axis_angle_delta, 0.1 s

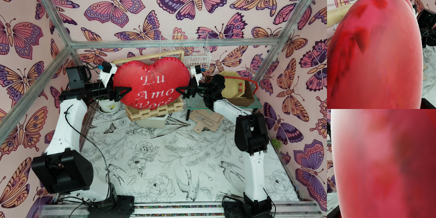R 493 17 303, 2 99 14, 99 0 -13, 76. L 413 254 369, 57 -80 -21, -82 -57 -7, 75. Camera -76 55 800, 63 4 -77, 5 -100 -1

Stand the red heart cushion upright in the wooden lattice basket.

right position: -1.3 -0.8 0.7; rotation: -0.68 0.43 0.59 1.3; gripper: 7.6
left position: -1.1 0.1 1.2; rotation: -0.10 -0.87 0.48 2.5; gripper: 7.7
